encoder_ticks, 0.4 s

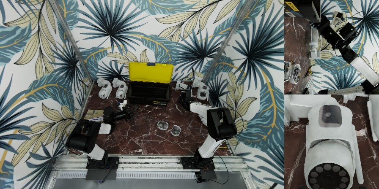R joints 8 101 56 1 27 16, 457 -313 92, 70 -35 -62, -37 -92 11, 54. L joints -13 89 21 68 58 -89, 289 95 176, 34 -94 0, 0 0 100, 79. Camera -125 58 884, 62 0 -79, 0 -100 0
2143,3193,2689,2065,2356,2226,54,1905,3063,2290,2819,2709,1034,79

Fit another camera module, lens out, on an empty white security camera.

2131,3221,2728,2063,2348,2214,0,1905,3063,2290,2819,2709,1034,80
